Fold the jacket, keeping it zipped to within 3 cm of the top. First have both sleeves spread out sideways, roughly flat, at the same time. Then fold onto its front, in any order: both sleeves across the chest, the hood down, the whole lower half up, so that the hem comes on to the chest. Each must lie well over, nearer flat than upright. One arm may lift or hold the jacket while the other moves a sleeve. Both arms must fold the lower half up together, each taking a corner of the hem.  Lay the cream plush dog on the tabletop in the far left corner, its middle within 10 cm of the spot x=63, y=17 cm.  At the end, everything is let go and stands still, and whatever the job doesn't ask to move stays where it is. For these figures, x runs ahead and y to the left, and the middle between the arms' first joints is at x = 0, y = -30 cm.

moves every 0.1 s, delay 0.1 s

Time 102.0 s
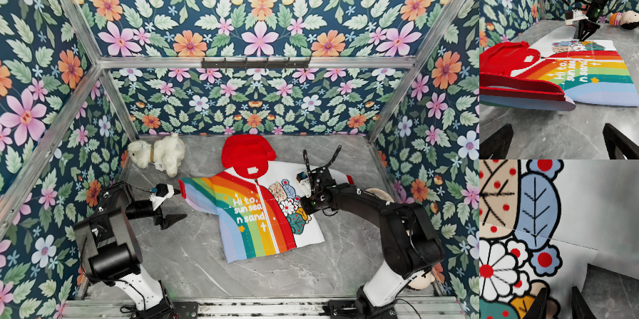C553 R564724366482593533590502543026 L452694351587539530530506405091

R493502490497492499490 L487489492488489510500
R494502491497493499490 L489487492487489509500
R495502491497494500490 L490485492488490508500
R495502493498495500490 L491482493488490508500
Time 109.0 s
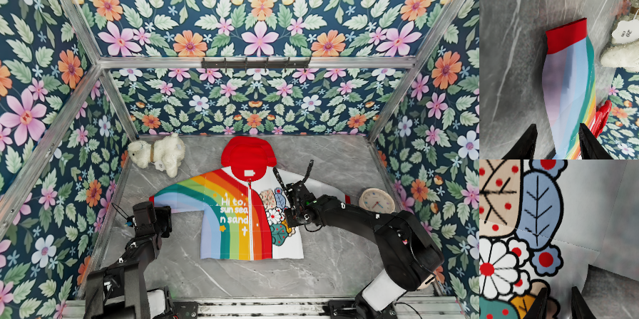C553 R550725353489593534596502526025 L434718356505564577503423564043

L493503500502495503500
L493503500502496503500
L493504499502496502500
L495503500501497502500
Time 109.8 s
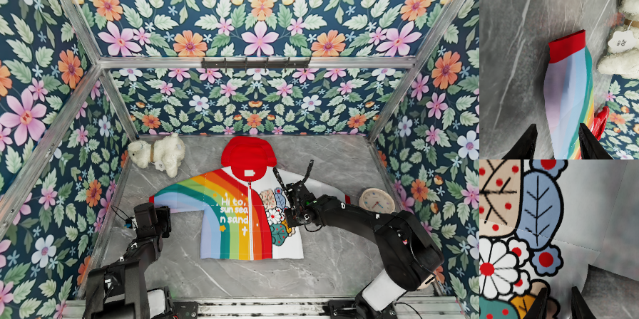C553 R550725353489593534596502526025 L432719357499562578502422562043

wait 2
L501503500
L501506500
L501509500
L501510500
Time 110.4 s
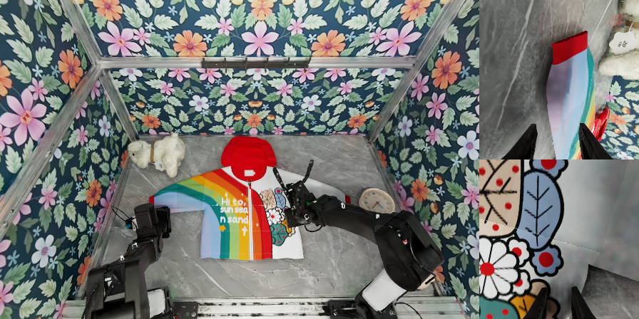C553 R550725353489593534596502526025 L432719357499562578502422562043

L500508501
L500506502
L500505503
L500507502
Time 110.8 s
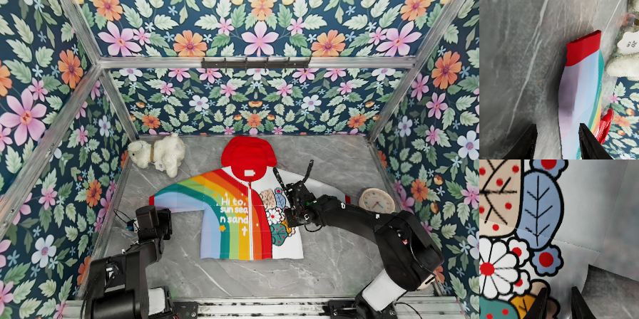C553 R550725353489593534596502526025 L432723356499563578502422563043

L501510500
L501513498
L502513495497501499500
L500500500500500500500
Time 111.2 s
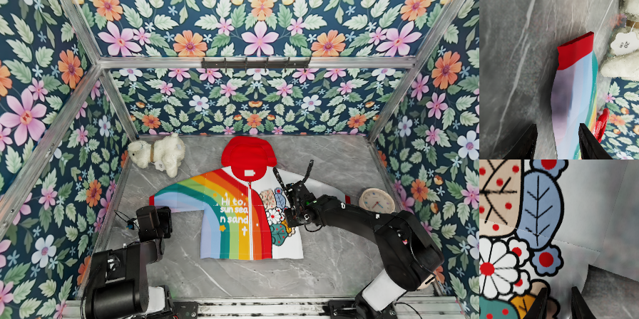C553 R550725353489593534596502526025 L432723358498559581502419559043

L500500500500500500500
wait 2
L501501506496500499500
L501501513493501499500
L501501521494501499500
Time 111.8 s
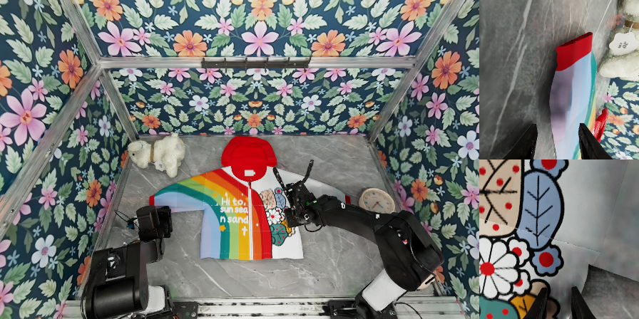C553 R550725353489593534596502526025 L432723360498559581502419559042

L500502525495501499500
L500496519501500499500
L500488514507500499500
L501480510515500500500
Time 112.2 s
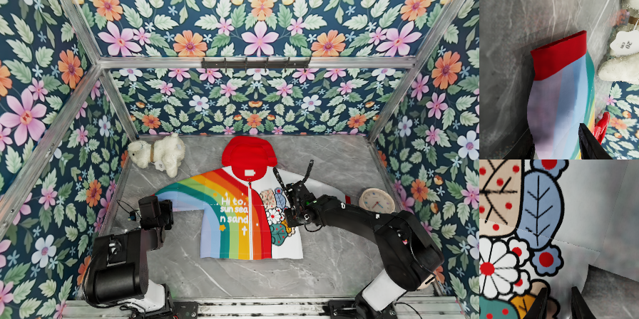C553 R550725353489593534597502526025 L432723366500561579502421561042

L502476508522500500500
L503474507526500500500
L504470509529501500500
L503465512532501501500
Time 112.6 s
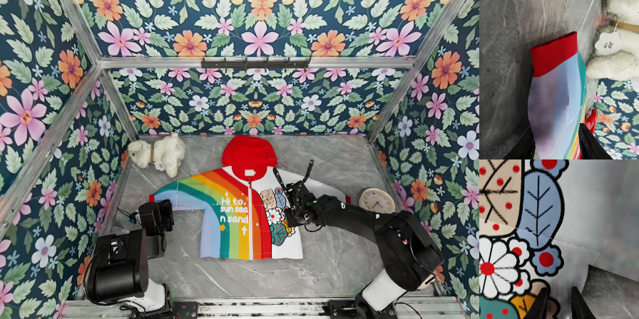C553 R550725353489593534597502526025 L432720365498549587501413549042

L504460512534501501500
L504461512528502501500
L503462512522502501500
L502466511516502501500
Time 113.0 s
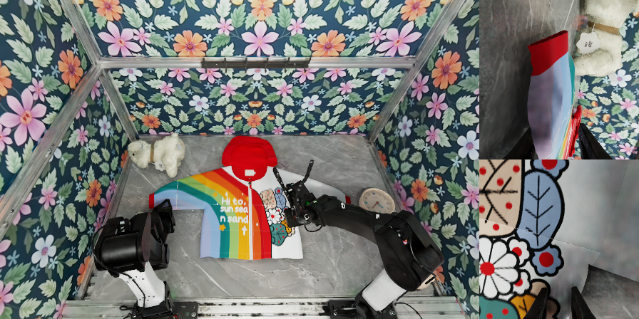C553 R550725353489593534597502526025 L432717366497531595501405531042

L502477507510502501500
L503486505506502501500
L503489504505502501500
L503491503504502500500
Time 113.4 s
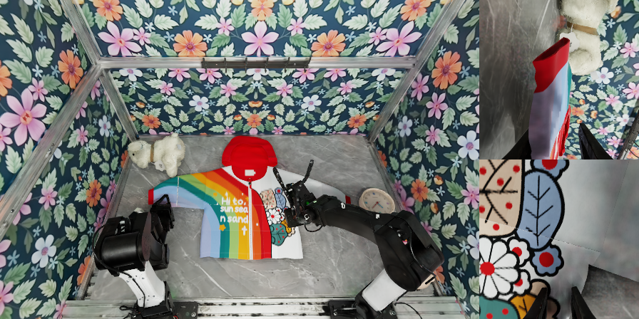C553 R550725353489593534597502526025 L432712367497523597502403523042

L502494503
L501498502
hold
hold
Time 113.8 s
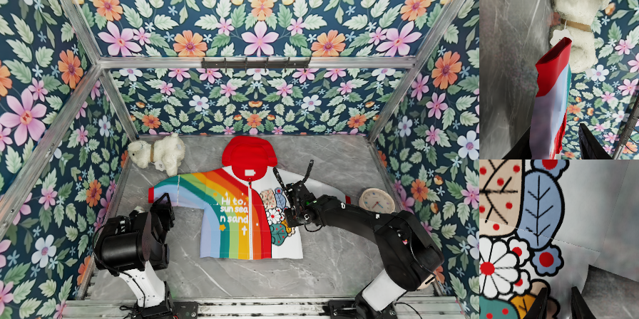C553 R550725353489593534597502526025 L433710368498519598502402519042

hold
hold
hold
L499502500499500500495
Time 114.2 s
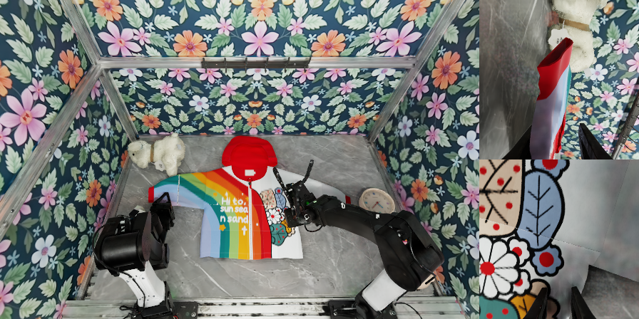C553 R550725353489593534596502526025 L433709368499519598502402519042

L499502500499500500495
L499502499499500500494
L500502499499500500494
L500503499499500500494
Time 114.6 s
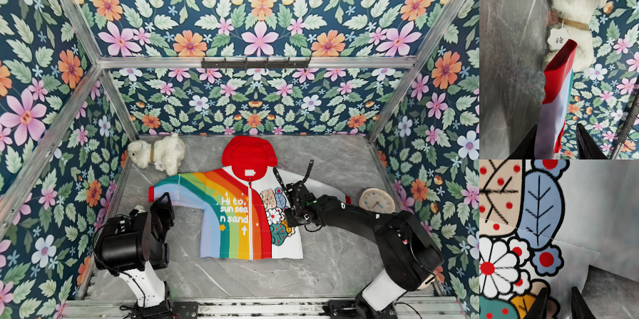C553 R550725353489593534596502526025 L433709369499518598502402518036

L500502499499500500494
L500502499499500500494
L500502499499500500494
L500502499499500500494
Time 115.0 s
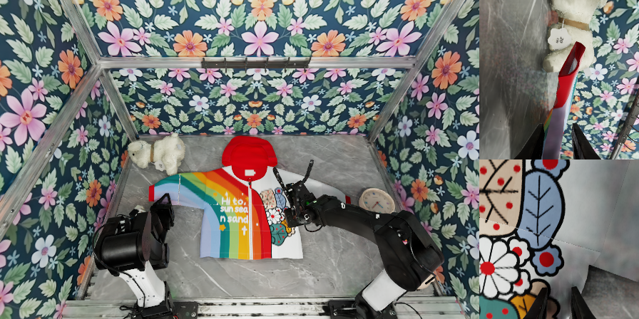C553 R550725353489593534596502526025 L433709369499518598502402518028

L500502499499500500494
L500502499499500500494
L501501499499500500494
L500501500500500500494
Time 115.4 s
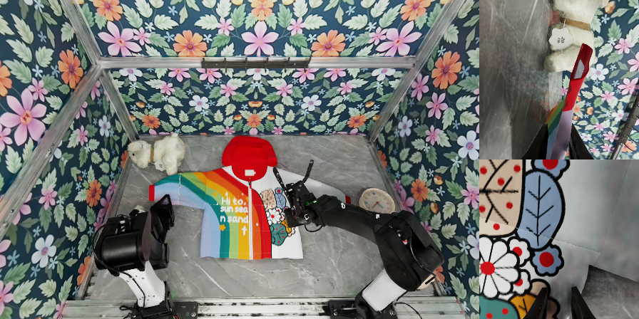C553 R550725353489593534596502526025 L433710369499519598502402519021

L500500500500500501494
L499499500501500501494
L500499500501500501495
L500499500501500501495
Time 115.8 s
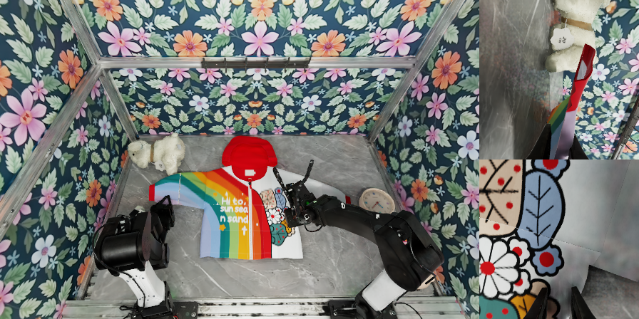C553 R550725353489593534596502526025 L433710368499520598502402520015

L500499500500500501495
L500500500500500500507
hold
hold
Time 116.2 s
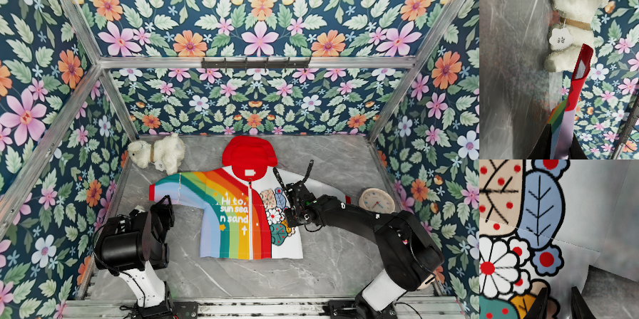C553 R550725353489593534596502527025 L433710369499519598502402519014

hold
L506497500501501508500
L511493500501503516500
L516490500502504523500
L519488499502505526500
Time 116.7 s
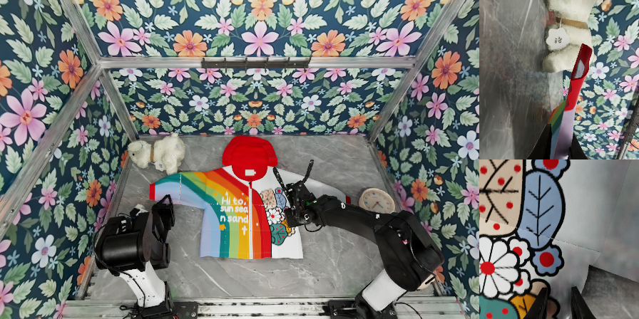C553 R550725353489594534597502526025 L434709369498518598511402518014

L520491497501505528500
L520494496499506529500
L520497496498506529500
L520498496498506529500
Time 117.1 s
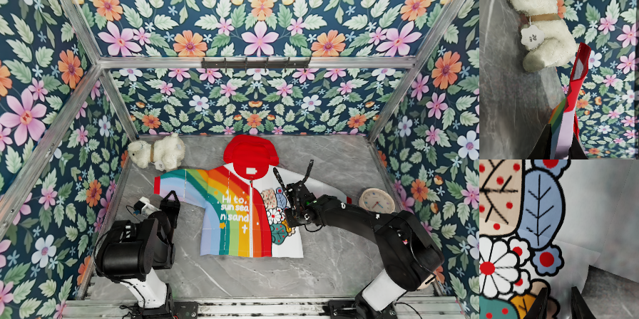C553 R551725353490594533597502525025 L439703370498512599533406512014

L519500496497505530500
L518502496496505530500
L519503496496505531500
L518504496495505531500
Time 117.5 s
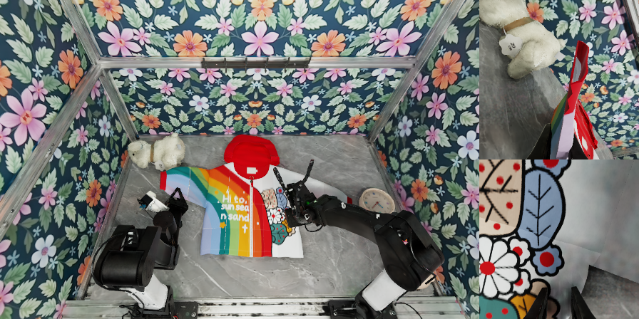C553 R551725353490594533597502525025 L445698370499507600560421507014

L519505497495505531500
L520505498494505531500
L521506499494504531500
L521507499493504531500
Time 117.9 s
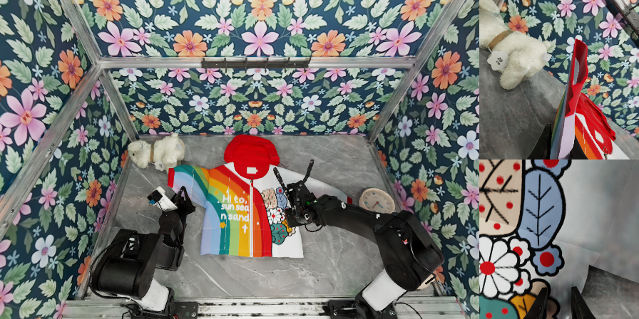C553 R551725353490594533597502525025 L449695369500505600578438503014

L521509499493503532500
L520510498492503532500
L521512498492502532500
L520513498492502532500
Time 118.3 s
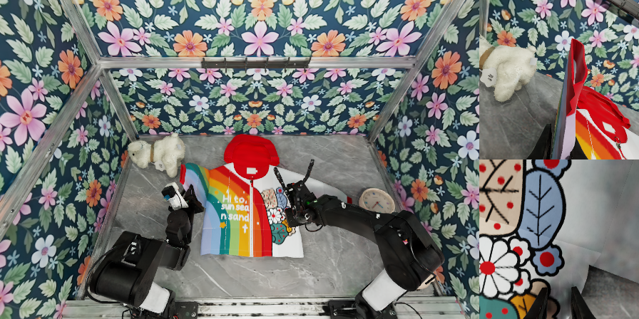C553 R551725353490594534597502525025 L457692369502504600594465500014

L520515498492502533500
L519516499492501533500
L520517499492501533500
L519519499492500533500
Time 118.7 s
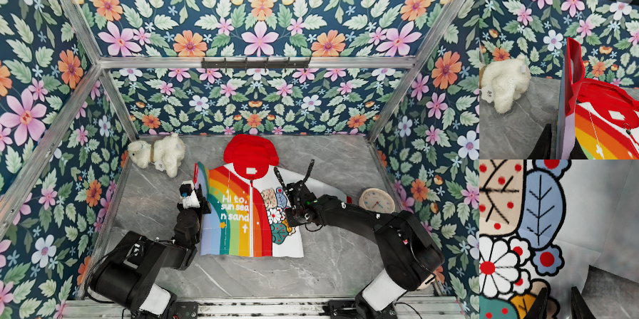C553 R551725353489593534597502526025 L465691369504505600600492497014

L519520499492501534500
L518521499492500534500
L517523499492500534500
L516524499493500534500
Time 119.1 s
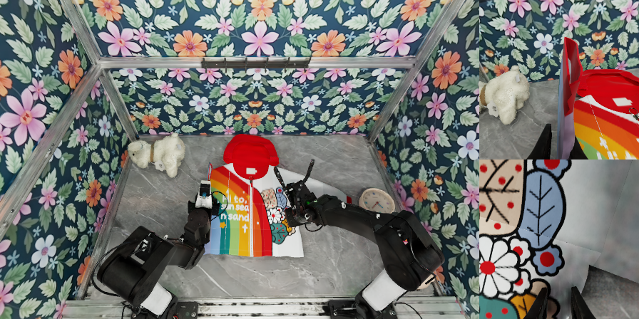C553 R551725353489593534597502526025 L472691369504507600598520495014

L515525499493500534500
L514525499493500534500
L512526499492500534500
L511527499492500534500
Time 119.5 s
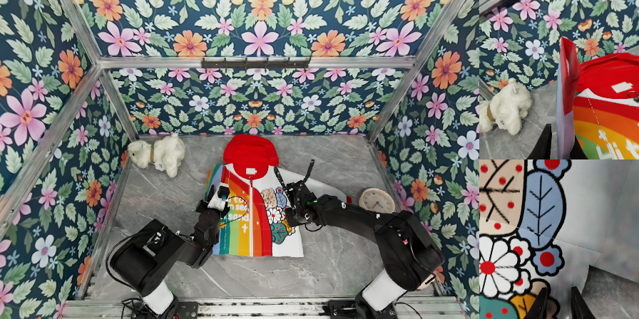C553 R551725353489593534597502526025 L480694370505508600588547492014

L510527499492500534500
L510529499492500535500
R502501499 L509529499492500535500
R502501499 L508529498492500535500
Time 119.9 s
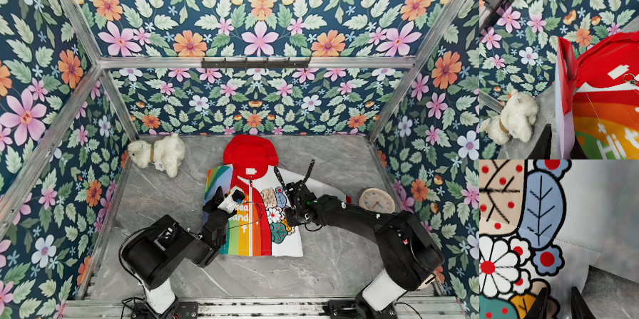C553 R550724353488593534597502526025 L484696370505511599574567489014

R502501499 L507530498492500534500
R502501499 L506530498492501534500
R502501499 L501526499493500526500
R502501499 L500525499493499524500
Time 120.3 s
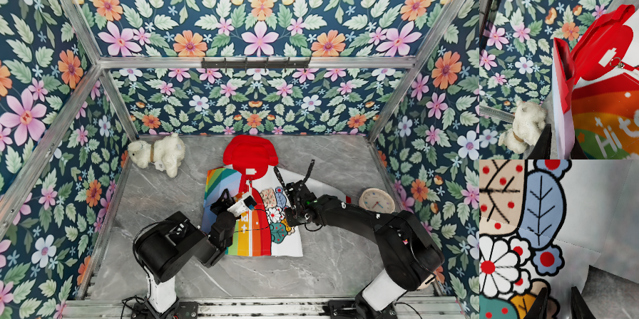C553 R550724353488593534596503526025 L490702369505515599549586485014

R503501499 L500524499494499523500
R503501499 L499523499494499523500
R503501499 L496519499495498518500
R503501499 L494517499495497517500
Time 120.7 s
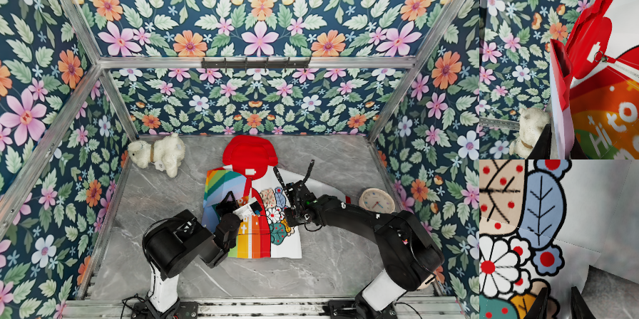C553 R550724353488593534596503527025 L493705369506518598532593482014

R503501499 L495517500495497517500
R503501499 L495518500496497518500
R502501499 L496517500496497518500
R502501499 L494515500497496515500
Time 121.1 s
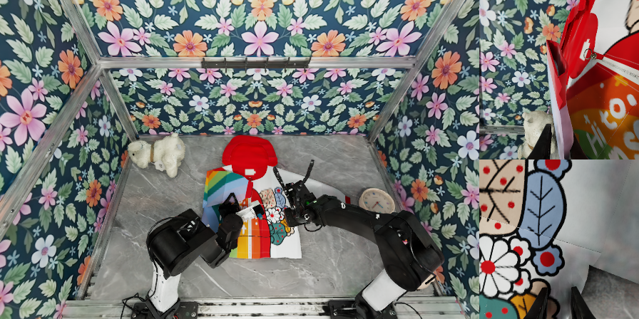C553 R550724353488593534596503527025 L494708369506520598520596479014

R502501499 L492511500497495510500
R503501499 L490508500498495507500
R502501499 L490507501498495505500
R502501499 L490507501498495505500
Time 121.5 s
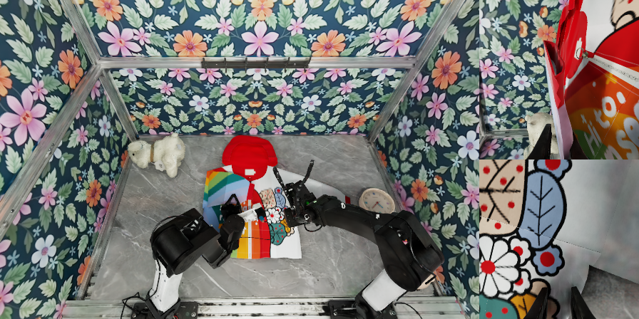C553 R550724353488593534596503527025 L495710369505521598513597479014

R502501499 L490506501498494504500
L490506501498495504500
L490506500498495503500
L490505500498495502500
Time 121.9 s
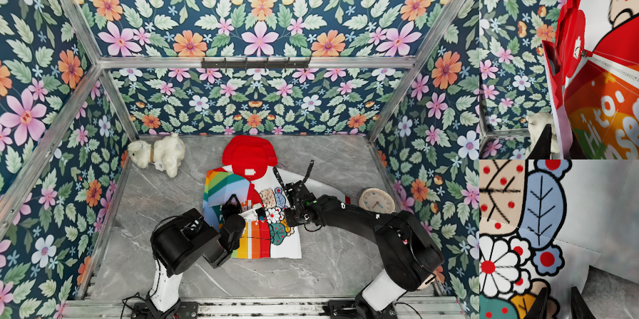C553 R550724353488593534596503527025 L495710369504521598511597478014

L491505500499496502500
L491505500499496502500
R502501499 L492505500499497501500
R503501499 L492504500499497501500
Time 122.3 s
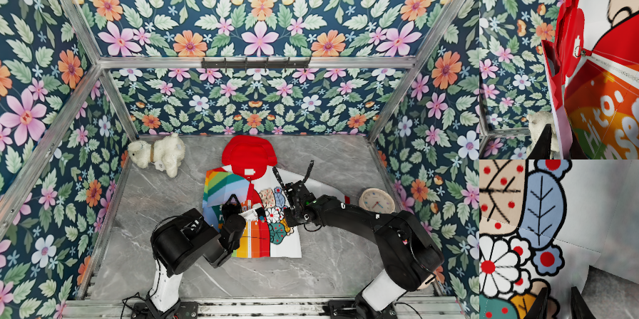C553 R549724353487593535596503527025 L495710369503522598510597478014

R503501499 L492504500499497501500
R503501499 L492504500499497501500
R503501499 L492504500499497501514
R502501499 L492504500499497501514
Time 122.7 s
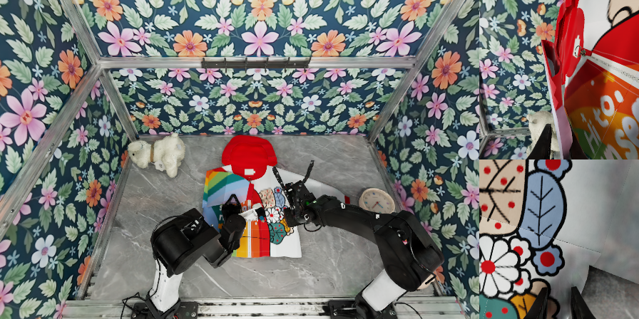C553 R549724353487593535596503527025 L495710369503522598510597478014

L495504500499498500510
L507498499500504497500
L514494499501506495500
L514494499502507495500
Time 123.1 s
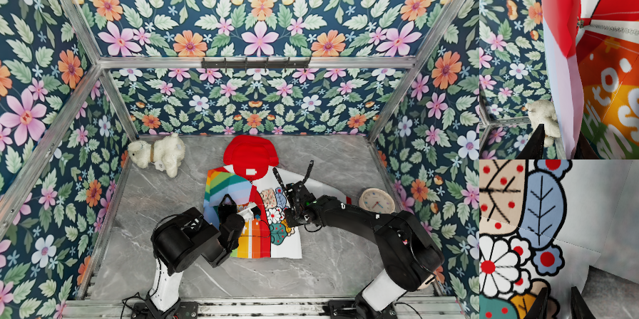C553 R550725353489593535597502526025 L489713369493524597507597476027

L512494499502506495500
L509493500502504496500
L507490486502503496500
L506487471502502497500
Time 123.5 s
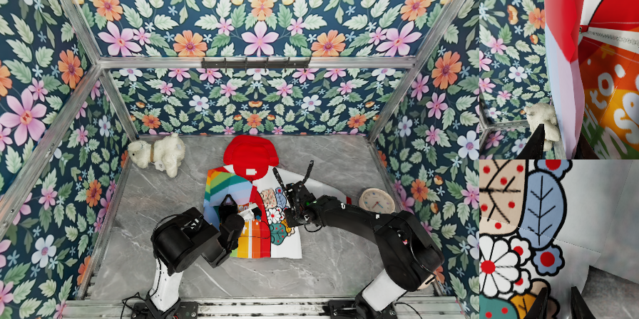C553 R550725353489593534597502526025 L490713369496524597507597476027

L504486471502501498500
L499483470501497496500
L491485468499493495500
L488492474498492497500
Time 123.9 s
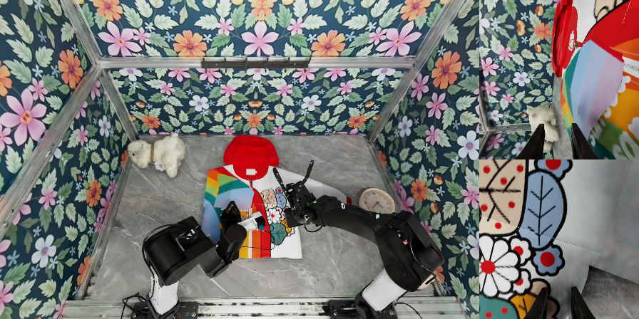C553 R550725353489593534597502526025 L494709359503523597510597476027

L484495481494489494500
L479499489490485492500
L475498490487482489505
L476496491487481486505
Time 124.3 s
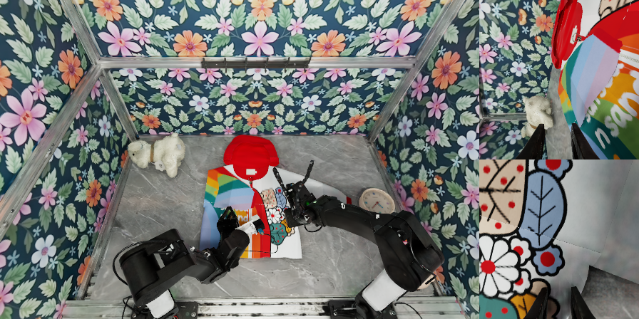C553 R550725353489593534597502526025 L491706353498528596522594473028

L475500490485481486500
L472504487483482488500
L471504487483482488500
L472502486483482487500
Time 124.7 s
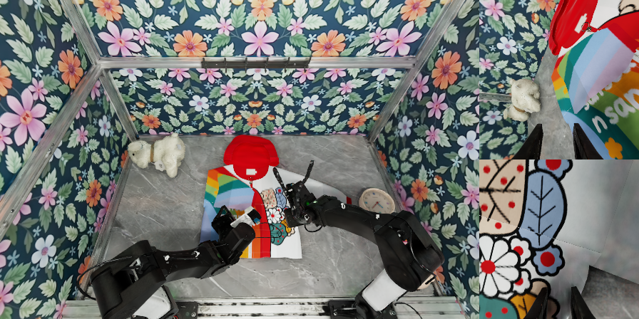C553 R550725353489593534597502526025 L488703351491540591544584467032

L473501487483482487500
L474501486483483487500
L475501486484483486505
L476501486484483486505
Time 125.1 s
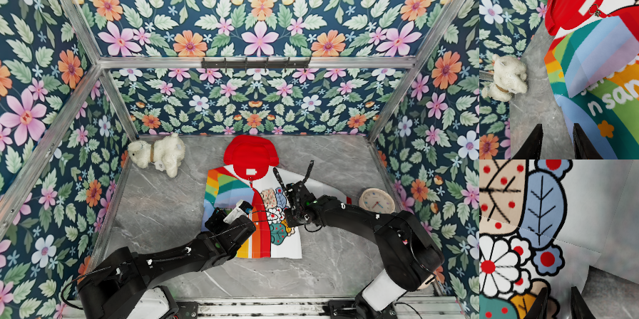C553 R550725353489593534597502526025 L483702348486555582563569464032

L478501488484483485500
L481500489484484485500
L483502489485484485500
L485503489485484484500
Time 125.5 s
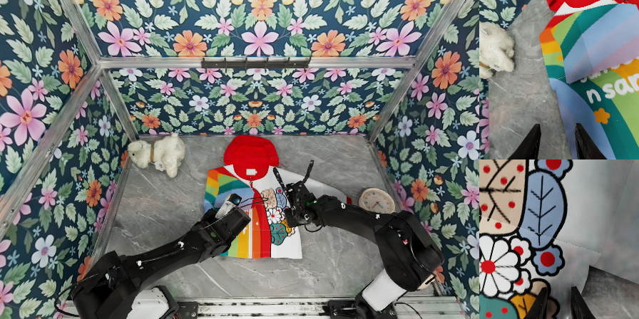C553 R551725353489593534597502526025 L478702346484569571579551467036

L488505491485485484500
L490506493485485484500
L494507494485485484500
L496511495485485484500
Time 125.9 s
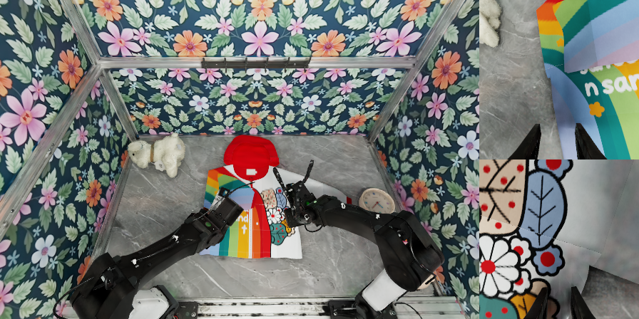C553 R551725353489593534597502526025 L475704345488580559592531476036

L497513496485486485500
L497514496486488487500
L498510496488490489500
L500508497489491490500
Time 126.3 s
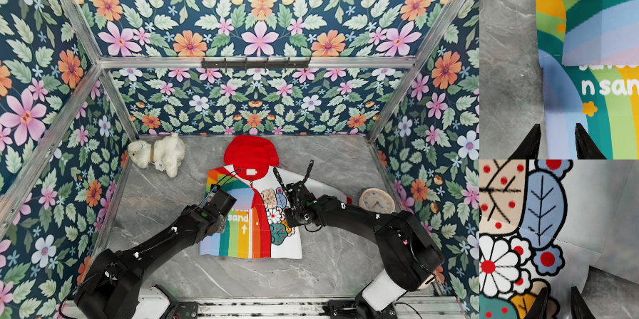C553 R551725353489593534597502526025 L475708344494587548598514486036

L500507498490491491500
L499508498490491491500
L497506498492494494500
L497503498494496497500
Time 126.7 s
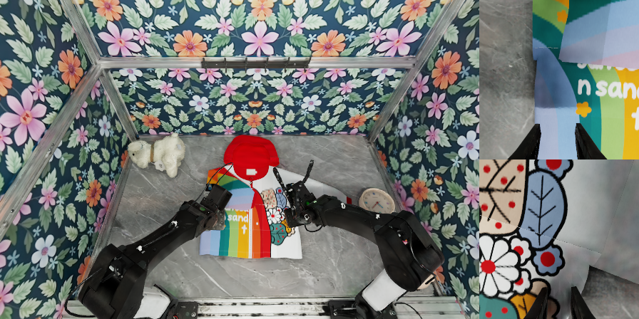C553 R551725353489593534596502526025 L476711344502592539600500496036

L497500498496498499500
L497499498497499501500
L496498499498500502500
L495498499498500503500
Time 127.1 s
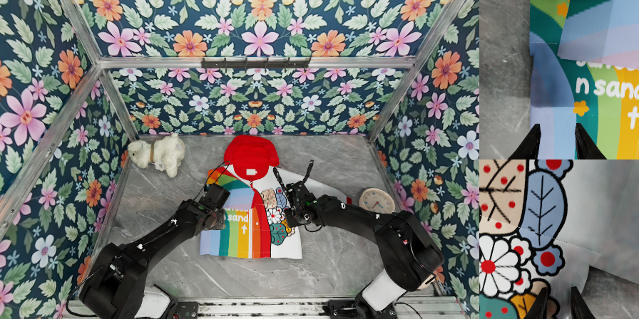C553 R550725353489593534596502526025 L476712344505593537600496498036

L495499499498500503500
L496500499498500503500
L496501499
L497500499
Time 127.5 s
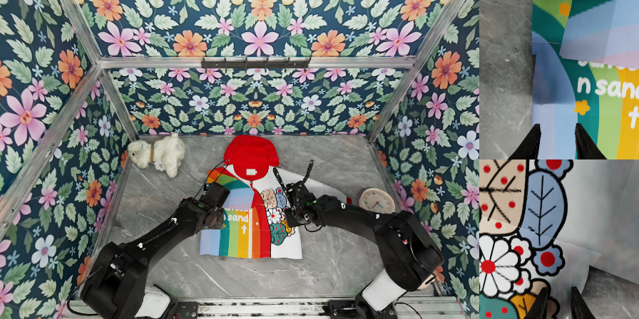C553 R550725353489593534596502526025 L476712344503593535600497498036

L498499500
hold
L500499502
hold
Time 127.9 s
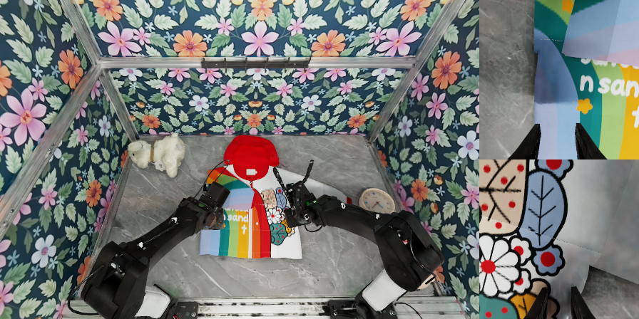C553 R550725353489593534596502526025 L475712343502594534600498499036

hold
hold
L501509508501501499500
L501518515
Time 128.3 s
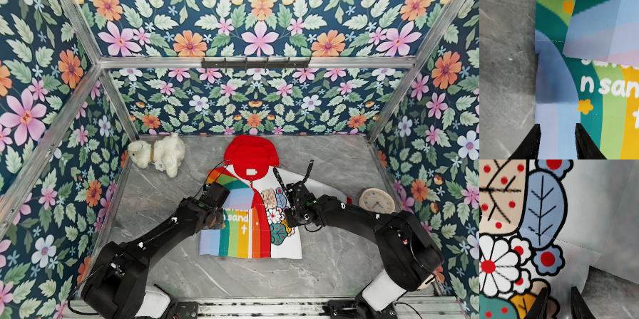C553 R550725353489593534596502526025 L475712344502594535600499498036

L501518514
L502520513501502499500
L503519511501503498500
L502521510
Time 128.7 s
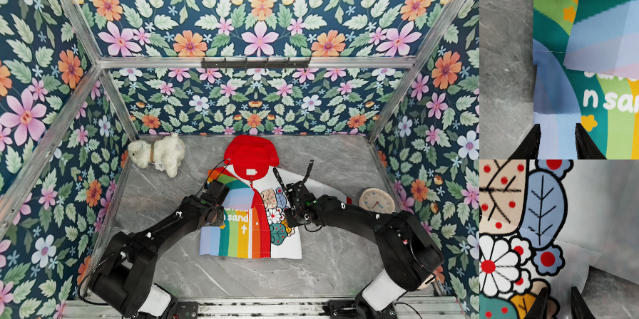C553 R550725353489593534596502526025 L475716348501593536600500498036

L501522507
L502519504
L503516502
L502513500
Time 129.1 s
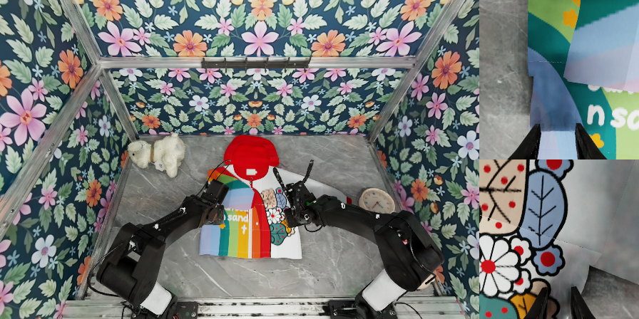C553 R550725353489593534596502526025 L474720351501593536600500497036

L502513500
L501514499
L501516499
L501516498
